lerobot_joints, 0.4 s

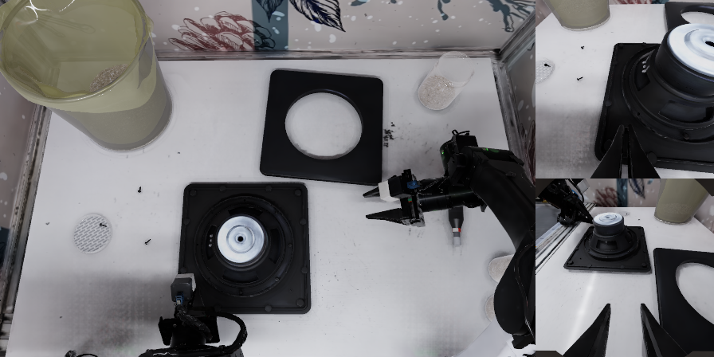R joints -6 118 77 -67 -60 -109, 335 -193 98, -5 88 -48, 100 6 0, 41. L joints -76 72 23 -28 -49 -74, 167 153 58, 77 4 -63, 5 -100 0, 7. Camera 147 2 848, 31 1 -95, 0 -100 -1
{"right_j1.pos": -5.7, "right_j2.pos": 117.8, "right_j3.pos": 77.4, "right_j4.pos": -67.2, "right_j5.pos": -59.8, "right_j6.pos": -109.2, "right_grip.pos": 43, "left_j1.pos": -76.1, "left_j2.pos": 72.2, "left_j3.pos": 22.6, "left_j4.pos": -28.0, "left_j5.pos": -49.1, "left_j6.pos": -73.8, "left_grip.pos": 7}

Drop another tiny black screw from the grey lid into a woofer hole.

{"right_j1.pos": -5.7, "right_j2.pos": 117.8, "right_j3.pos": 77.4, "right_j4.pos": -67.2, "right_j5.pos": -59.8, "right_j6.pos": -109.2, "right_grip.pos": 43, "left_j1.pos": -78.2, "left_j2.pos": 75.2, "left_j3.pos": 23.3, "left_j4.pos": -22.1, "left_j5.pos": -54.0, "left_j6.pos": -70.6, "left_grip.pos": 0}
